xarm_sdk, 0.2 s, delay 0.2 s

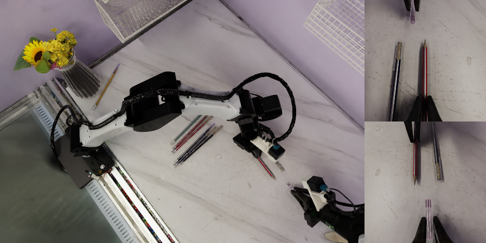R 414 -226 26, 2 71 -71, 99 -10 -7, 10. L 407 -64 20, -9 -68 -73, -99 9 4, 5. Camera 139 -3 779, 19 23 -96, 77 -64 0
right.set_servo_cartesian([413.9, -226.1, 26.2, -174.0, -44.7, 79.9])
right.set_gripper_position(90)
left.set_servo_cartesian([406.6, -64.1, 20.3, 176.9, -43.1, -93.2])
left.set_gripper_position(50)

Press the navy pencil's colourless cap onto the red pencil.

right.set_servo_cartesian([402.8, -229.2, 34.4, -178.6, -45.1, 83.8])
right.set_gripper_position(0)
left.set_servo_cartesian([408.2, -65.2, 29.6, 178.7, -43.8, -94.5])
left.set_gripper_position(0)
